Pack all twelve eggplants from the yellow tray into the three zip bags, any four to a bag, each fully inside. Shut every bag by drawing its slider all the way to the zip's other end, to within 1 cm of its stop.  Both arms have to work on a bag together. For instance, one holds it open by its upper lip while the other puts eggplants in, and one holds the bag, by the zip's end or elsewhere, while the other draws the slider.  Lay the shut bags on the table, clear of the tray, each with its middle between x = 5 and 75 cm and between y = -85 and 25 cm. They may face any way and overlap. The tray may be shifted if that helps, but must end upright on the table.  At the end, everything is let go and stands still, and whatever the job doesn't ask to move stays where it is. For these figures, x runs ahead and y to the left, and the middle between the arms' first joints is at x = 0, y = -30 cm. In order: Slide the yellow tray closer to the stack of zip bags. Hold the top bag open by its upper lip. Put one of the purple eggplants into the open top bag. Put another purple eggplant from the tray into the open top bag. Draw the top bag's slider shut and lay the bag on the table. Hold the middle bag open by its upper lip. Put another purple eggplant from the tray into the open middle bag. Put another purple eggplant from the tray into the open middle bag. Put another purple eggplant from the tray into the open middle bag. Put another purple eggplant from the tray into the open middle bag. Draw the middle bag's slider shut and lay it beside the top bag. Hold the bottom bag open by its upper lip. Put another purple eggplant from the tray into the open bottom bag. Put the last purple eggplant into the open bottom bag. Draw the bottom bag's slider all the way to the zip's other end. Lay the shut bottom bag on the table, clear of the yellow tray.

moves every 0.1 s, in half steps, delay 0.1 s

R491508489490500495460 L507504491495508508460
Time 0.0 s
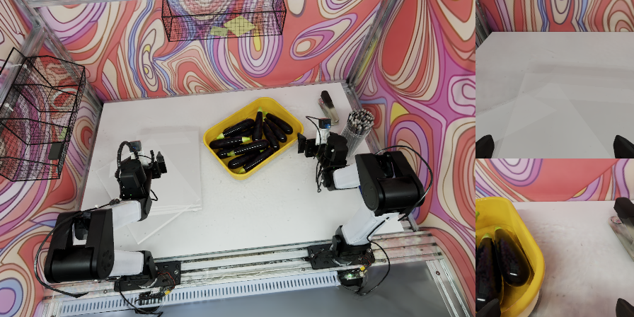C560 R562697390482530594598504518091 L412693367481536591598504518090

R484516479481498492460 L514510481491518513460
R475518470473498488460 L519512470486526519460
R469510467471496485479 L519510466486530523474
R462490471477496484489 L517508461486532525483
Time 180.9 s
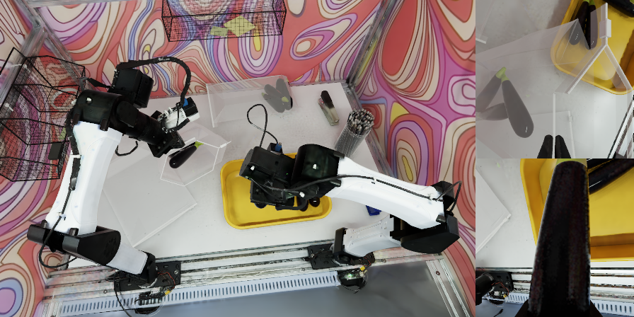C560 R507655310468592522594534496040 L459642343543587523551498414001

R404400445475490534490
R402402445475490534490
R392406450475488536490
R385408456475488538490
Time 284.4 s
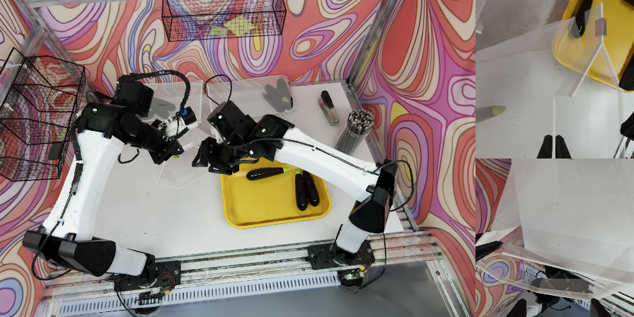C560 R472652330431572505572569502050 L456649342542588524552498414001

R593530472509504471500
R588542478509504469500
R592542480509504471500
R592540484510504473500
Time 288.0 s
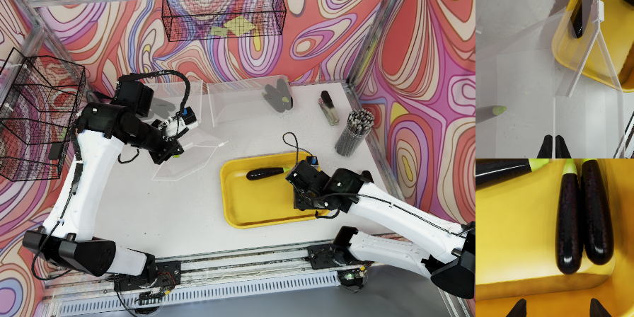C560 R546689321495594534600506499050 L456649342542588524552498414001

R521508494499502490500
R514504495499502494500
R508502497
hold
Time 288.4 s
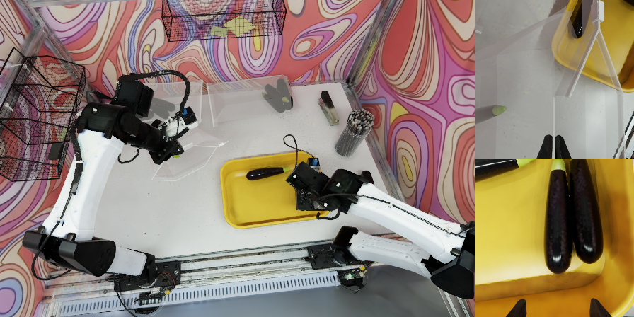C560 R549690320500594534600501499050 L456649342542588524552498414001

hold
hold
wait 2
R488522517507502495500 L500498498
R477544532513502489500 L503496494
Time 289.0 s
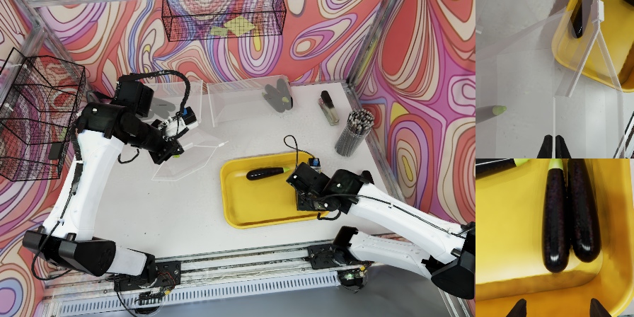C560 R549690320500594534600500499050 L456649342542588524552498414001

R475568538514502483500 L503494492
R471574538514500483500 L503494492
R475552532513500493500 L503492492
R479538530512500501500 L503492490
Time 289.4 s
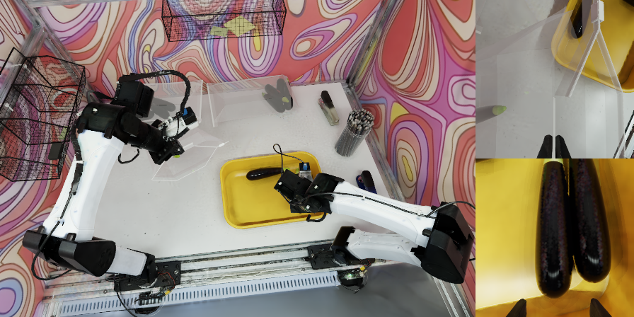C560 R548702323512593535599487499050 L457649342542588524552498414001

R483532529510500505500 L501490490
R492538523506500503500 L501492490
R492526517 L499490490
R493520515 L499492490
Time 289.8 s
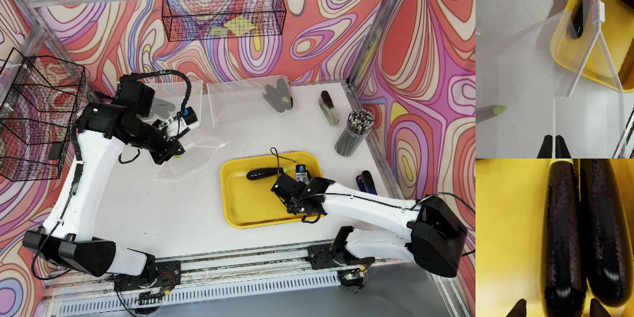C560 R547708325512592537599488498050 L457649342542588523551498414001

R493516515 L499490490
R499520512502498498500 L499492490
R501522510 L499490490
R499520510 L499492490
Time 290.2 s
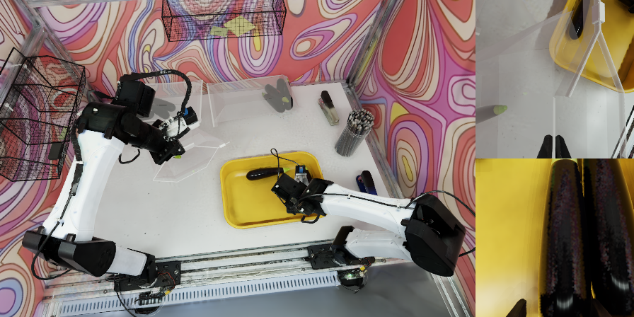C560 R547710327512592538599488498050 L457649341542588523551498414001

R501520510500498498500 L499490490
R499518510 L499490490
R499512508 L499492492
R499508506 L497492492
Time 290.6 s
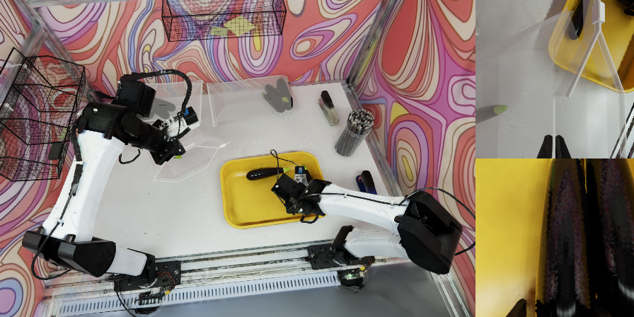C560 R548713327512592538599488498050 L458648341542588523551498414001

R500504504 L497494492
R500504504 L497494494
R500504502 L496496496
R500504502
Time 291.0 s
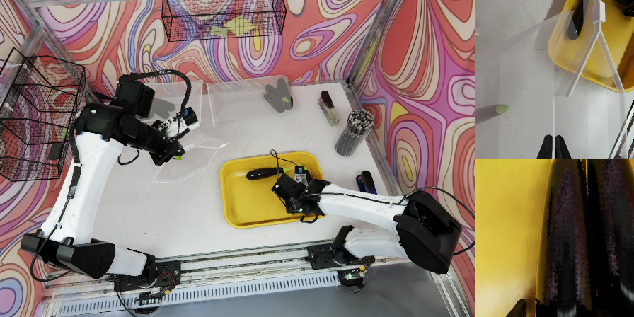C560 R548713328512591539599488498050 L458648340542587524552498414001

R500504502
hold
hold
hold
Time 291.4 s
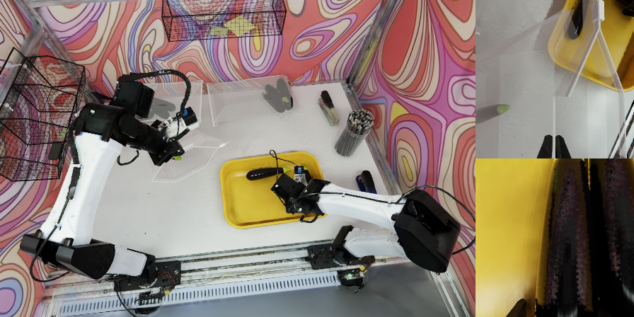C560 R548714328512592538599487499050 L457647340542588524552498415001

hold
hold
R500500500500500500471
R500500500500500500471
R500500500500500500484
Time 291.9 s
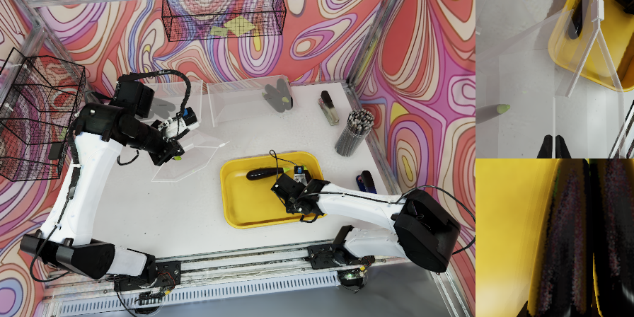C560 R548714328512592538599487499035 L457647340542588524552499415001

R500500500500500500490
R500500500500500500490
R500500500500500500490
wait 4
R509478491494500497490
R516456479489502493490
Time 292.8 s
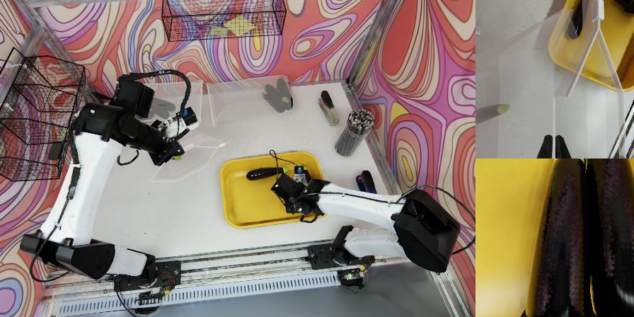C560 R548714328512591538599487499033 L457647340542588524552499415001

R502422476488502501490
R484394477489504513490
R458382470490504527490
R443384461485506533490
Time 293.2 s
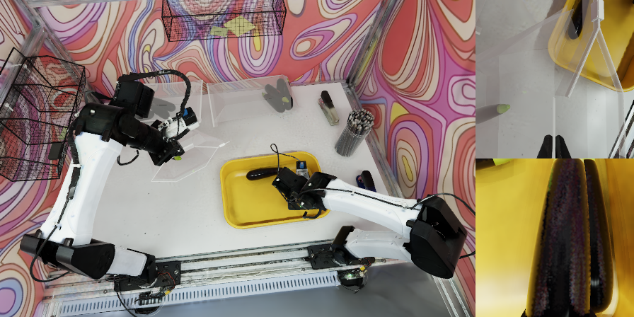C560 R547703327512593536599488499033 L457647340542588524552499415001

R428390452483504535490
R420392447481502536490
R417394444481502538490
R415398444481502536490
